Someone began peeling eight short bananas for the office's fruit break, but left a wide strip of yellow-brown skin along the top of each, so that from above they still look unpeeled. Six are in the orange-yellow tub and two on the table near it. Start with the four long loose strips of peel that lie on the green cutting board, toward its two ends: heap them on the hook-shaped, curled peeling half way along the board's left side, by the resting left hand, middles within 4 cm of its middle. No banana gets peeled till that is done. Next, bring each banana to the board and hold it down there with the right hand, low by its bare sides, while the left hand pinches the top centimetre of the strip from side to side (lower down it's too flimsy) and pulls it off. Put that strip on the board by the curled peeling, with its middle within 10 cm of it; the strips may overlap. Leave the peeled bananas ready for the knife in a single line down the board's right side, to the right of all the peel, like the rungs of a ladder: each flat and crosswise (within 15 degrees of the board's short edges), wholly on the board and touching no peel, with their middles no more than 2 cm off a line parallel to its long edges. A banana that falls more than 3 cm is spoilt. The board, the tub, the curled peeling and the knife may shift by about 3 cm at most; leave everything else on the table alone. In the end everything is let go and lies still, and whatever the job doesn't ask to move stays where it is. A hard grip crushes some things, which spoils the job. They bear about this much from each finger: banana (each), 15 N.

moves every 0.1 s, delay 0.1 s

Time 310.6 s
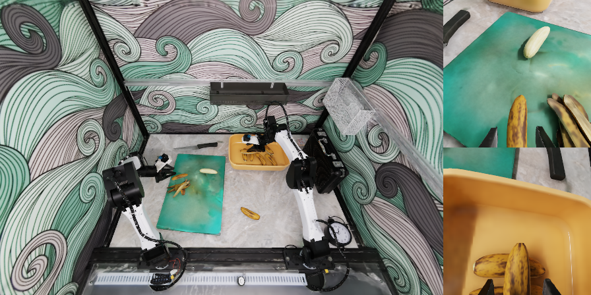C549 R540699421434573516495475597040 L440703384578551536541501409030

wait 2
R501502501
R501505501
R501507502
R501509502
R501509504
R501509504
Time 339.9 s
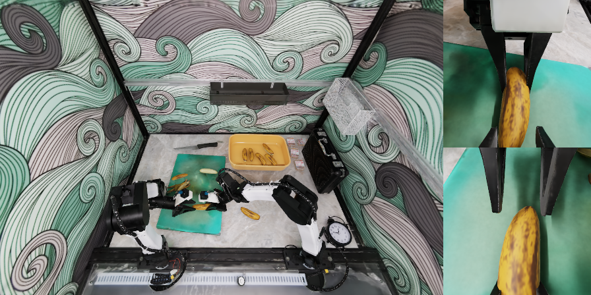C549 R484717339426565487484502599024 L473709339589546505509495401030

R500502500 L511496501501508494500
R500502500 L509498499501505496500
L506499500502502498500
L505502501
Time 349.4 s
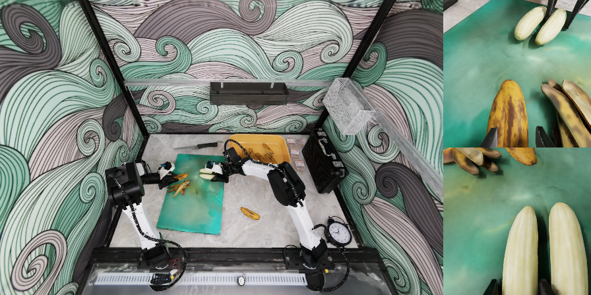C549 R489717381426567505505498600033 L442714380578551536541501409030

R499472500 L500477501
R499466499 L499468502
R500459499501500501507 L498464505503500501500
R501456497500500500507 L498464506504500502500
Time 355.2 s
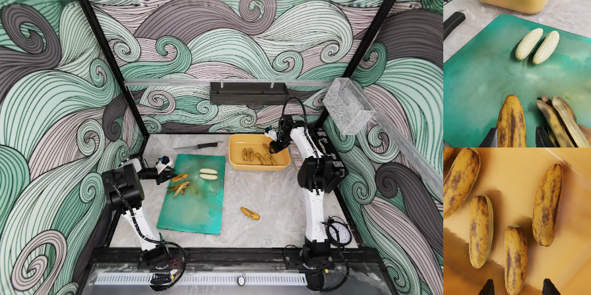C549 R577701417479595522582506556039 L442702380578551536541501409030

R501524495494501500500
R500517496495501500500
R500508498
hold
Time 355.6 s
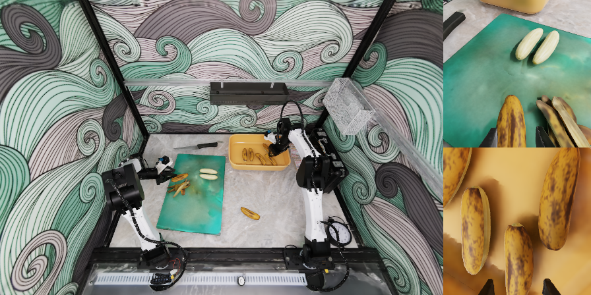C549 R577708416479596516583509555039 L442702380578551536541501409030

R500496501
R500495501
R500495501
R500495501
R500496501
R500497500
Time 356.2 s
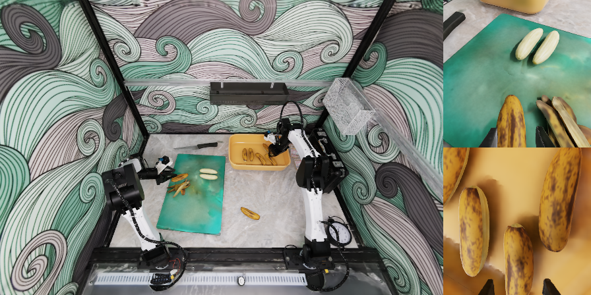C549 R577708416479596516583509555039 L442702380578551536541501409030

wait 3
R500502500501500499500
R500505499
R500506499
R501504500503500498500
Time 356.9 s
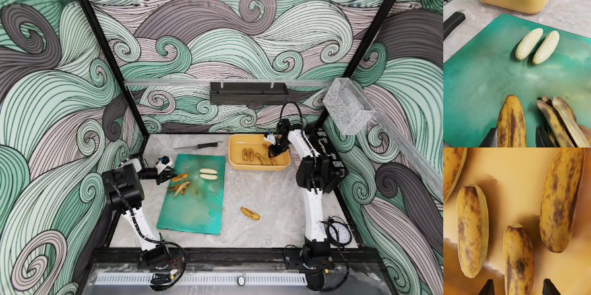C549 R577711415479597514583510554039 L442702380578551536541501409030

R500500503505501497500
R500498504505501497500
R499494505506501498500
R498493506507500499500
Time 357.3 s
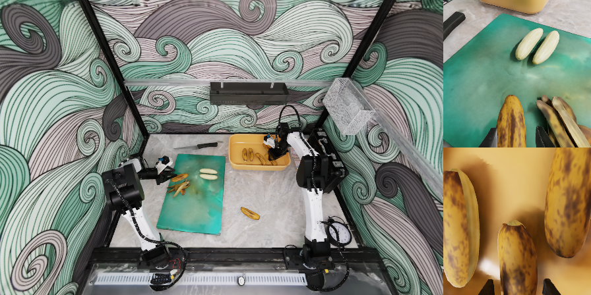C549 R578715414482597514584508554039 L442702380578551536541501409030

R497494503505500499500
R497494504505500499500
R497494504505500499500
R497496502504499500500
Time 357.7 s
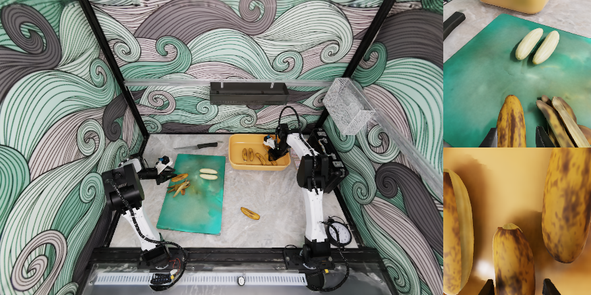C549 R578717414482597515584507553039 L442702380578551536541501409030

R497496502504499500500
R496495503505499500500
R496495503505499500500
R497495502505499500500
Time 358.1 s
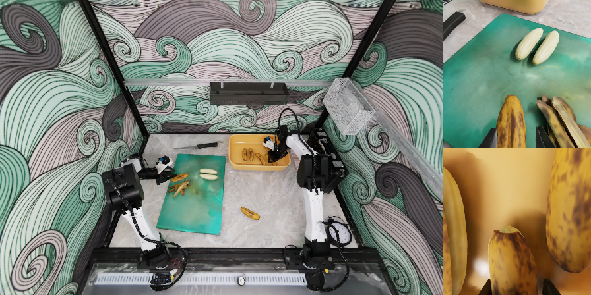C549 R578719414482597515584507553039 L442702380578551536541501409030

R497497502504499500500
R497499502504499500500
R497499502503499500500
R497498501
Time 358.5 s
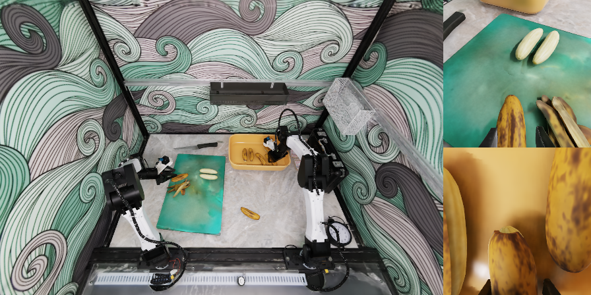C549 R578720414482597517584506554039 L442702380578551536541501409030

R497498501
R497498500
R497498500
R497498500
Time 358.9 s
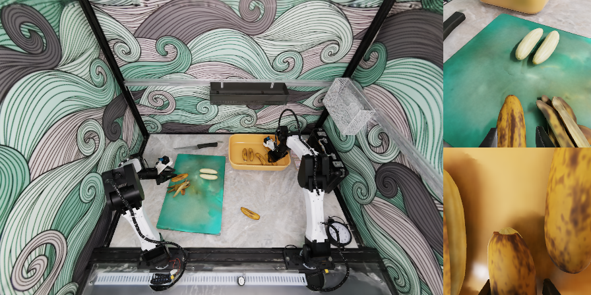C549 R578720414482597518584506554039 L442702380578551536541501409030

R497498500
R497498500
R498499500
R499498499
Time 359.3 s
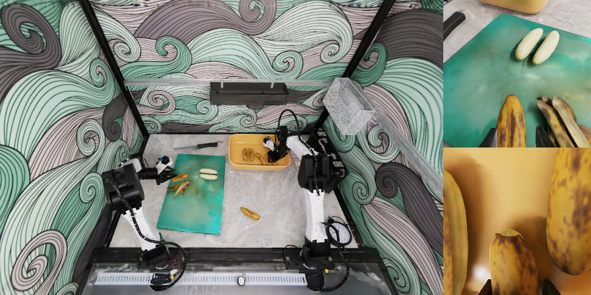C549 R578720414482597519584505554039 L442702380578551536541501409030

hold
hold
hold
hold
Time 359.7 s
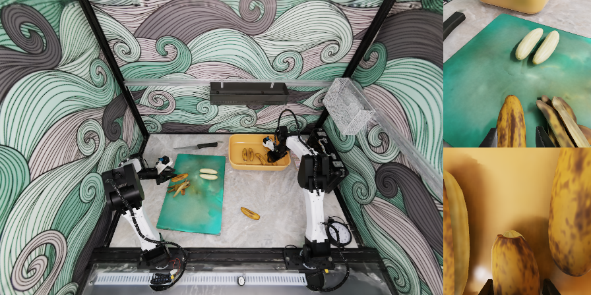C549 R578720414482597519584505554039 L442702380578551536541501409030

R500499499500500500495
R500499499500500500495
R500499500500500500495
R500499500500500500495
R500499501500500500495
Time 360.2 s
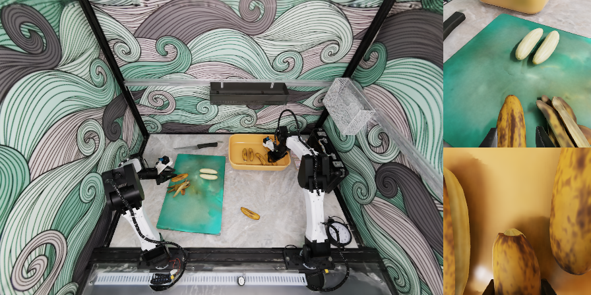C549 R578720414482597519584505554032 L442702380578551536541501409030

R500498501500500500495
R500498501500500500495
R500498501500500500495
R500498502
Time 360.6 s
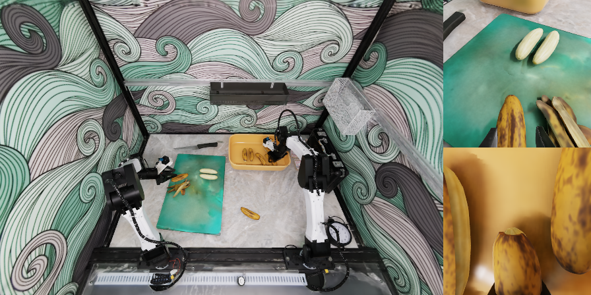C549 R578720414482597518584505554026 L442702380578551536541501409030

R500499502
R500499503
R500501503
R500501502
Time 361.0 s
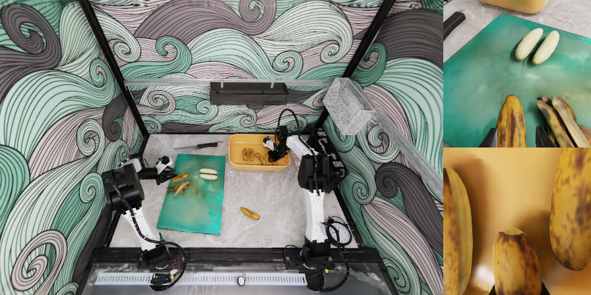C549 R578719414482597518584505554026 L442702380578551536541501409030

R500502501
R500503500
R500503500
R500503500
R500503500
R500503500
R500503500
R500503500
R500503500
R500503500
R500503500
R500503500
R500503500
R500503500
R500503499
R500503499
R500502499
R500502499
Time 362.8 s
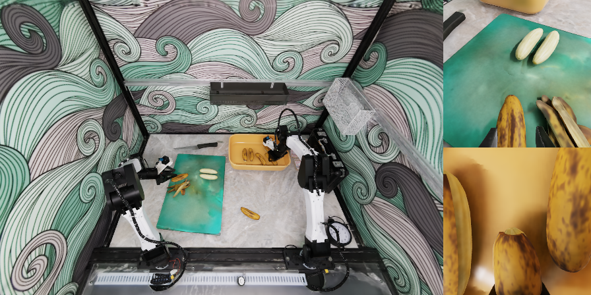C549 R578719415482597519584505554026 L442702380578551536541501409030

R500502499
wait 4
R500490501
R499481502
R498468504502500500500
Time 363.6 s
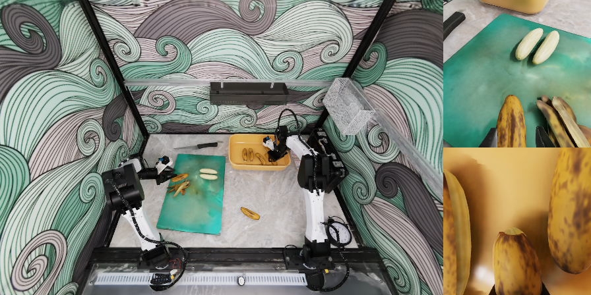C549 R578718415482597518584505554026 L442702380578551536541501409030

R498458505503500500500
R497453503505500501500
R498448503506500501500
R498446502507500501500
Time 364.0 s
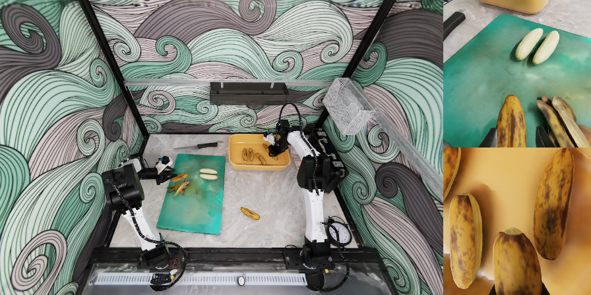C549 R577708418482596522584503555026 L442702380578551536541501409030

R498451501507500501500
R490450496508498501500
R482449488508496501500
R477443486509495502500
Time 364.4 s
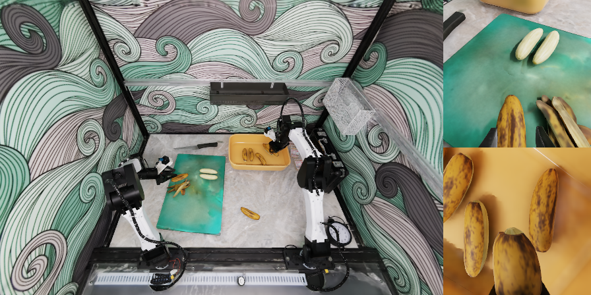C549 R575700418481595526583501556026 L442702380578551536541501409030

R471449479508492502500
R468461475506491501500
R466475470503490501500
R474480480504492501500
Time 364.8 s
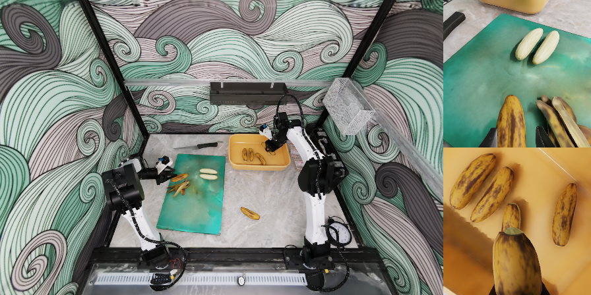C549 R565692410479594526578500563026 L442702380578551536541501409030

R474480482505491501500
R473477482506491502500
R468476477506490502500
R473475482507491502500
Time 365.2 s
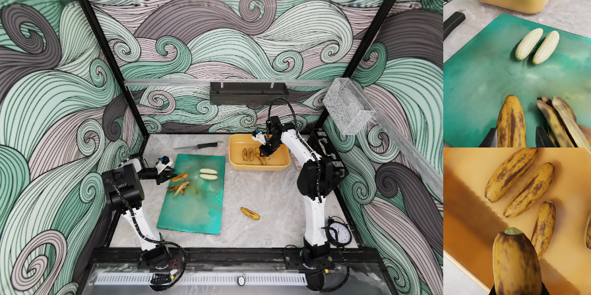C549 R556693403477595522572501570026 L442702380578551536541501409030

R472475481507491503500
R473477481506491503500
R469479476505490502500
R473478482506491503500
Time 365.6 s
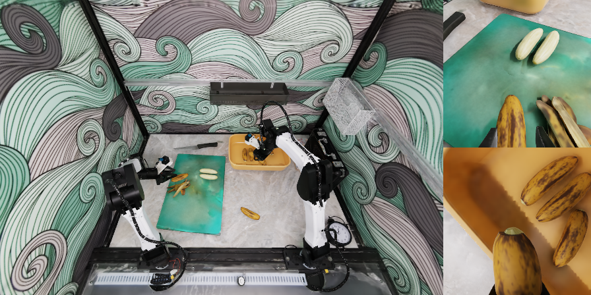C549 R547693396475595520565501576026 L442702380578551536541501409030

R472478480506491503500
R473478480505491503500
R469479476505490503500
R474479481505492503500
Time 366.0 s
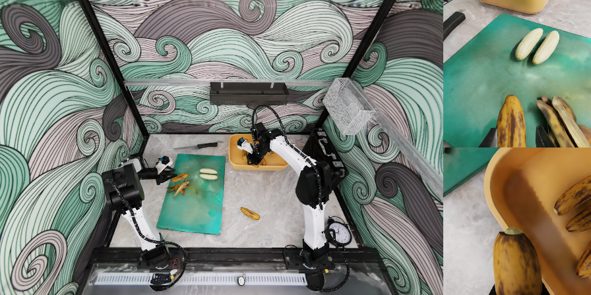C549 R538692389473595518557501582026 L442702380578551536541501409030

R473480478504491503500
R473480478504491503500
R469480474504490503500
R475480479504492503500
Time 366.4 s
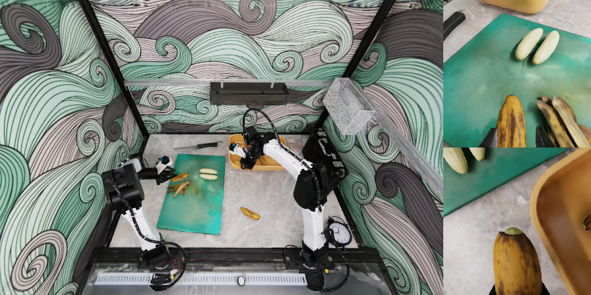C549 R528692382472595514548501587026 L442702380578551536541501409030

R474480478504492503500
R475480478504492503500
R470480474503491503500
R476480479503493503500
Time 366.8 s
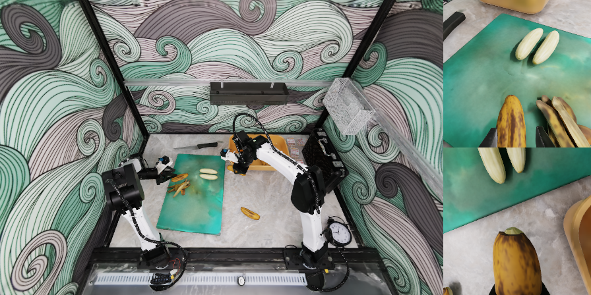C549 R519692374471595512539501592026 L442702380578551536541501409030

R475480479503492503500
R475480479503492503500
R469480476503491503500
R475481480503493503500
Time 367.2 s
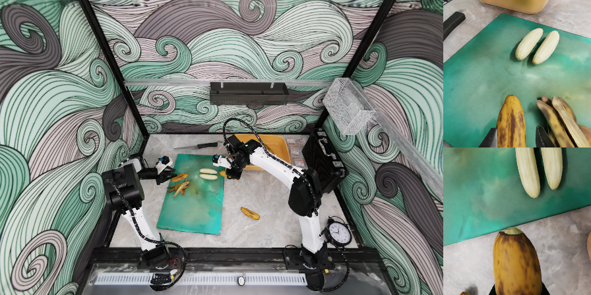C549 R510691367469595509530500595026 L442702380578551536541501409030

R474484480502493502500
R474488480501493501500
R469490477500492501500
R476494481500494501500
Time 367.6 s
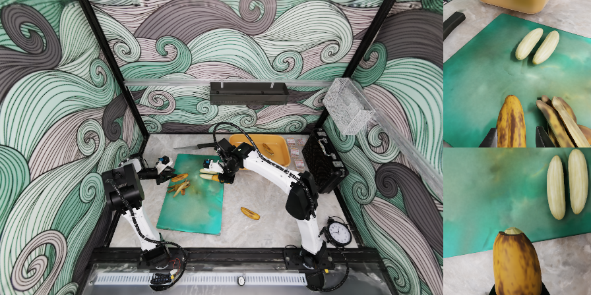C549 R500688359467594508520499598026 L442702380578551536541501409030

R476496479499493500500
R476495479499493500500
R469494476499492500500
R476494479499493500500
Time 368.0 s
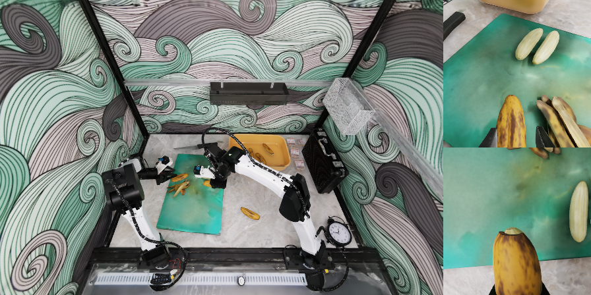C549 R491688353467594505511499599026 L442702380578551536541501409030

R476497477499492500500
R477500477498492499500
R471501475499490500500
R478500480499492500500
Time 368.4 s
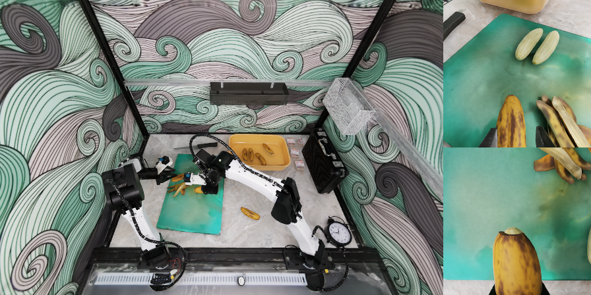C549 R482690346467594501503500600026 L442702380578551536541501409030

R486513483498494498500
R493524489497496497500
R493534492497497496500
R496542495497498496500
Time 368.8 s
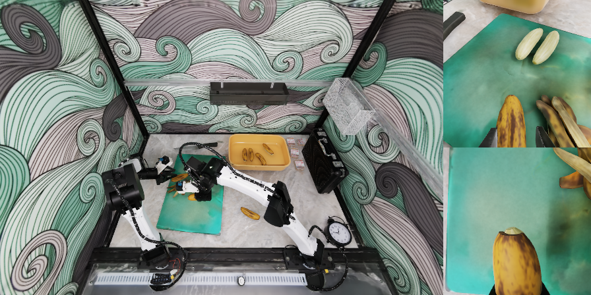C549 R478696340471596497497502600026 L442702380578551536541501409030

R498546497497499496500
R498539498498499498500
R497527501
R496519502
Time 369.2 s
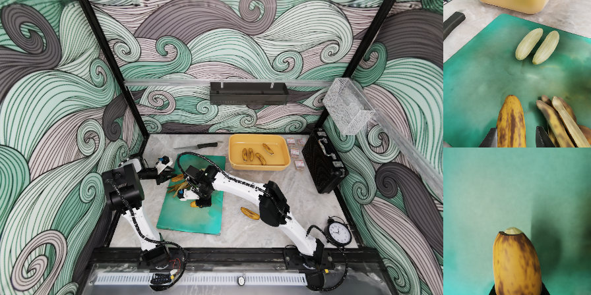C549 R479710339477597494497506600026 L442702380578551536541501409030

R496513502
R497510501
R498508501
R499507501
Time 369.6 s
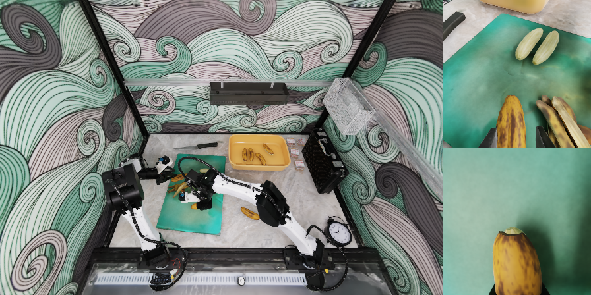C549 R479716339477597494497506600026 L442702380578551536541501409030

R498501501
R497496502
R497494502
R497494501
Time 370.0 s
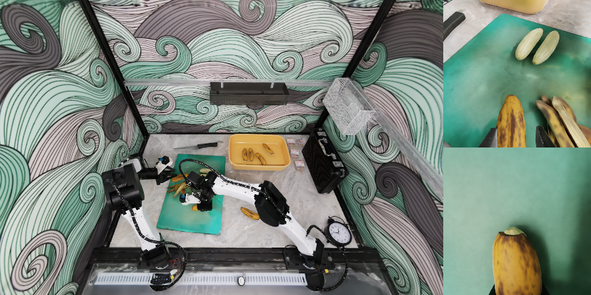C549 R480718338477597494497506600026 L442702380578551536541501409030

R498494501
R498494501
R498494501
R498494501
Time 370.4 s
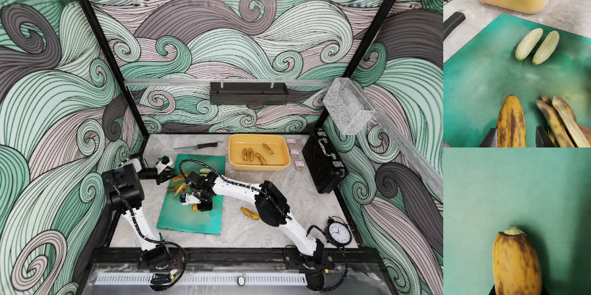C549 R479718338476597494496505600026 L442702380578551536541501409030

R498494501500500501517 L503496495500501500500
R498495501500500501517 L506492490500502500500
R500487501500500500510 L512485479500504499500
R500480501 L517476470501506500500
